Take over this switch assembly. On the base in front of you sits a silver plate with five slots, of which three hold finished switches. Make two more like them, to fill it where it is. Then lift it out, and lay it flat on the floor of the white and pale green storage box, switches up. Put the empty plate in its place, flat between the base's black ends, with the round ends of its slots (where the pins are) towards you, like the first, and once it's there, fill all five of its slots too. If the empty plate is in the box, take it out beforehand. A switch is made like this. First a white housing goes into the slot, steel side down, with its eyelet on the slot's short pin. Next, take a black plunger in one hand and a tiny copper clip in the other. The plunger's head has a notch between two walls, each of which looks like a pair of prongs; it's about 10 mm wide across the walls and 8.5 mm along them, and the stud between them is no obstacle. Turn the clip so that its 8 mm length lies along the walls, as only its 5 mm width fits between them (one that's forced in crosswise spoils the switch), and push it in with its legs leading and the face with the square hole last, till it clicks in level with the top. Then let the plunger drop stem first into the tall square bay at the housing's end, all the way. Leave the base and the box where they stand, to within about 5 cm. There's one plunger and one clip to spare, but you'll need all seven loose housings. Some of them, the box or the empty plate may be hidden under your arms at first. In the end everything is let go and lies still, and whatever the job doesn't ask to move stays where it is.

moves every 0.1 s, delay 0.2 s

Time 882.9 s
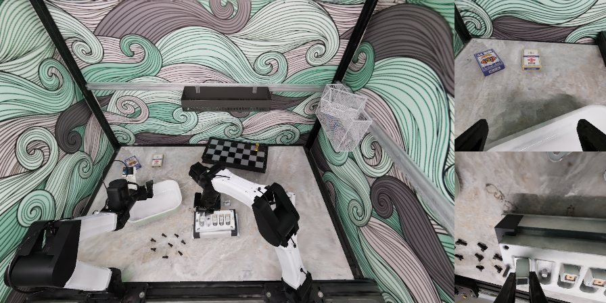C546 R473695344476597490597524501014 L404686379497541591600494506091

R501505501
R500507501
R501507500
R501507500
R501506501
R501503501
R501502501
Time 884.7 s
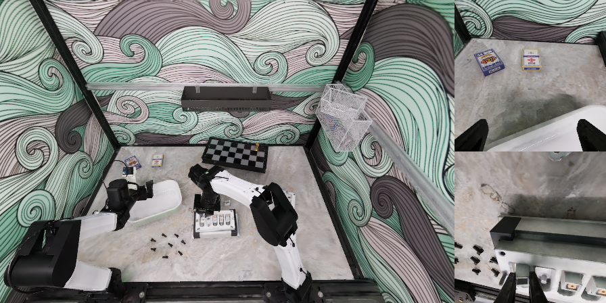C546 R473698343481598492598519503014 L404686379497541591600494506091

R499502501508500485490
R499502501506501489490
R501502501504501493490
R501501501503502496490
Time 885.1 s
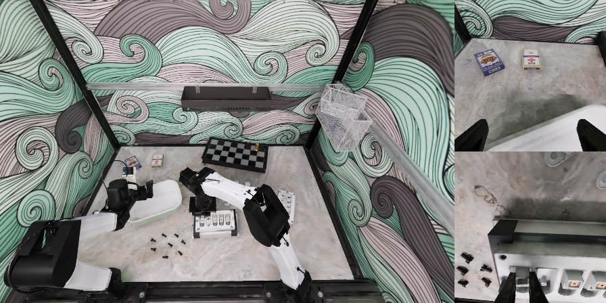C546 R472698343495600499600505506014 L404686379497541591600494506091

R500501502502502497490
R500501502502501497490
R500501502502501497490
R500501502
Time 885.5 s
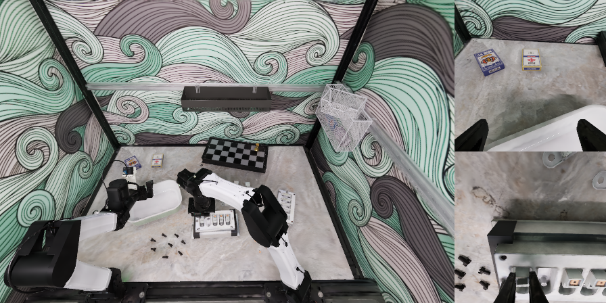C546 R472698343496600499600504506014 L404686379497541591600494506091

R500501502
R500501502
R500501502
R500501502
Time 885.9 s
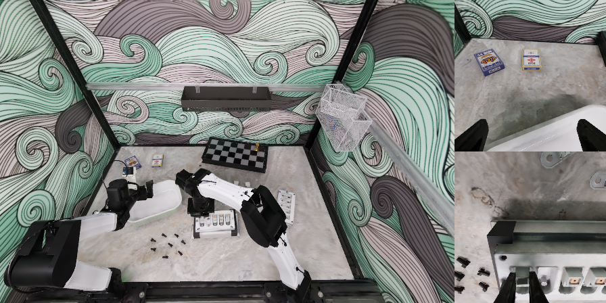C546 R472698343498600500600502505014 L404686379497541591600494506091

R500501502
R500501502
R500500501
R500500499
R501500499500500500514
R501500499500500500506
hold
R501497496
